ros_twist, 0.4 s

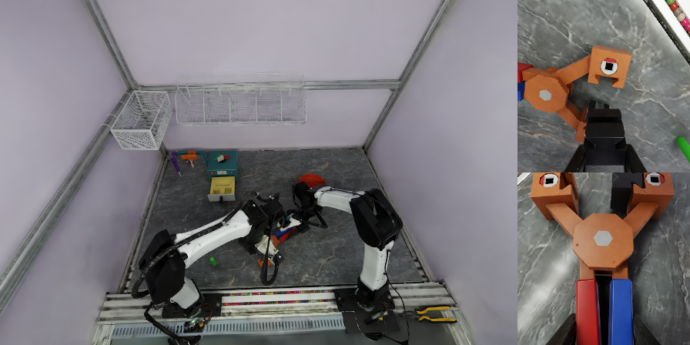R 244 -47 28, -35 61 -71, 87 50 0, 40. L 166 79 111, 1 -1 -100, -71 71 -2, 29. Camera -106 77 873, 63 -2 -78, -3 -100 0

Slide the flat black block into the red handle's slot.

right_twist: {linear: {x: 0.000, y: 0.000, z: 0.000}, angular: {x: 0.00, y: 0.00, z: 0.00}}
right_gripper: {position: 0.000}
left_twist: {linear: {x: -0.008, y: -0.013, z: -0.032}, angular: {x: 0.01, y: 0.01, z: -0.19}}
left_gripper: {position: 0.018}
